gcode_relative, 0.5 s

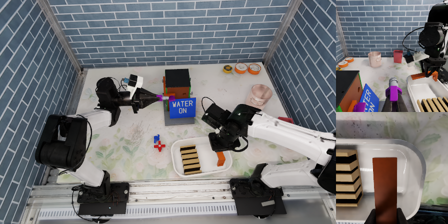R 133 -160 120, 7 5 -100, 12 -99 -4, 23. L 291 80 257, -1 -100 1, -100 1 0, 8. Camera -179 35 836, 57 0 -82, -3 -100 -2

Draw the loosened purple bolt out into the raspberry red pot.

T1 G91 G1 X0.2 Y0.4 Z0.3 A0.1 B-0.2 C0.0 S0.0
T2 G91 G1 X-0.5 Y-0.1 Z0.1 A0.0 B0.0 C0.0 S0.5
